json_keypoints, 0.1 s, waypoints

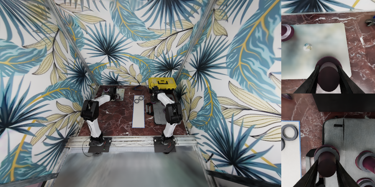R 416 -238 91, 36 -1 -93, -1 -100 1, 41. L 493 225 66, 62 -1 -79, -3 -100 -1, 44. Camera -110 -56 888, 62 -2 -79, -2 -100 2
{"right": {"points": [372.9, -236.5, 203.3, 416.1, -207.5, 91.0, 415.7, -268.2, 91.5]}, "left": {"points": [419.4, 225.6, 160.9, 492.5, 193.0, 66.0, 494.2, 256.6, 66.7]}}

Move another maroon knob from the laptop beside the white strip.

{"right": {"points": [391.8, -271.8, 213.4, 438.6, -258.0, 103.3, 439.4, -278.0, 103.0]}, "left": {"points": [382.1, 207.6, 177.4, 457.2, 195.9, 83.9, 457.6, 215.9, 83.9]}}
